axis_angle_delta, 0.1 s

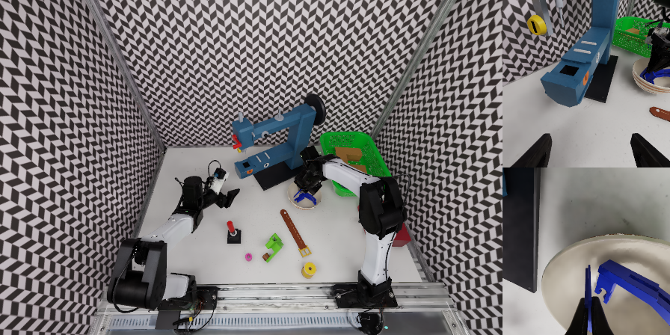R 403 -139 71, 18 19 -97, -67 -69 -26, 6. L 364 164 170, 69 -63 -35, -68 -74 -1, 74. Camera -120 72 884, 63 1 -78, -1 -100 -2

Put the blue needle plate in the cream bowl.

right rotation: 0.07 -0.63 0.77 0.1; gripper: 2.0
left position: 0.0 0.0 0.0; rotation: 0.39 -0.91 -0.13 0.2; gripper: 7.4
